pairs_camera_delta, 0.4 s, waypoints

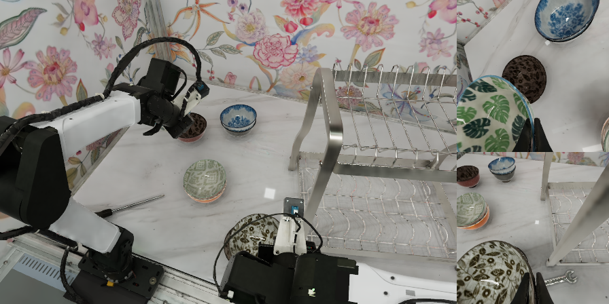R 109 164 562, 12 -24 96, 99 8 -10, 8. L -125 -86 804, 18 5 98, 64 75 -16, 5. Camera 717, -2 -65 -76

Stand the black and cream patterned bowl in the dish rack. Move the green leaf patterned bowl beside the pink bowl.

R: position x=+34 y=+16 z=-19 rotation rx=-6.6 ry=+0.1 rz=-16.3 grip=-8 | L: position x=-30 y=+65 z=+2 rotation rx=-1.1 ry=-0.2 rz=+4.4 grip=-5
